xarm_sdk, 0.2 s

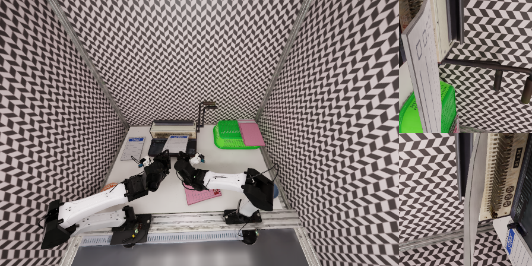R 294 27 224, 93 27 -24, -26 1 -97, 2. L 262 92 272, 95 -20 -25, 25 -1 97, 35. Camera -126 -61 883, 65 -3 -76, -5 -100 0
right.set_servo_cartesian([293.8, 26.8, 223.5, -104.2, 4.4, -74.9])
right.set_gripper_position(21)
left.set_servo_cartesian([261.9, 91.6, 272.5, 104.3, 2.2, 78.7])
left.set_gripper_position(333)

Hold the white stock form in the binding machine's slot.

right.set_servo_cartesian([293.8, 26.8, 223.5, -104.1, 4.3, -74.8])
right.set_gripper_position(0)
left.set_servo_cartesian([277.3, 89.4, 239.0, 105.0, 1.5, 78.9])
left.set_gripper_position(339)
